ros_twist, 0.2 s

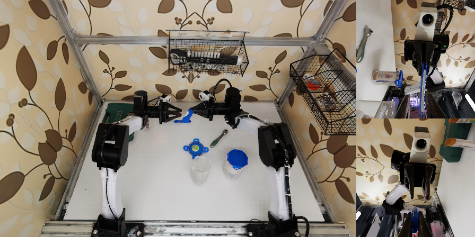R 463 2 230, -7 100 -1, 0 -1 -100, 8. L 453 70 221, -2 -100 -3, 7 -3 100, 25. Camera -134 67 885, 64 1 -77, 1 -100 0

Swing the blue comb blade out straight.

right_twist: {linear: {x: -0.002, y: 0.000, z: 0.000}, angular: {x: 0.00, y: 0.00, z: 0.00}}
right_gripper: {position: 0.000}
left_twist: {linear: {x: 0.001, y: 0.001, z: 0.002}, angular: {x: -0.02, y: -0.01, z: 0.00}}
left_gripper: {position: 0.024}
